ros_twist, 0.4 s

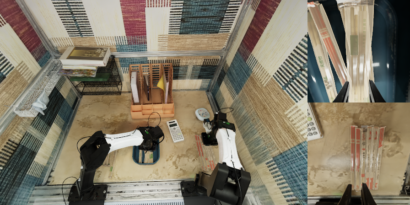R 216 -374 126, 15 1 -99, 0 -100 -1, 17. L 234 -26 30, 17 -3 -99, -14 -99 0, 29. Camera -112 -59 915, 63 -1 -77, -3 -100 -1

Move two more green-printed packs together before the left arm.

right_twist: {linear: {x: 0.000, y: 0.000, z: 0.000}, angular: {x: 0.00, y: 0.00, z: 0.00}}
right_gripper: {position: 0.018}
left_twist: {linear: {x: -0.001, y: 0.002, z: 0.000}, angular: {x: 0.00, y: 0.00, z: 0.00}}
left_gripper: {position: 0.028}
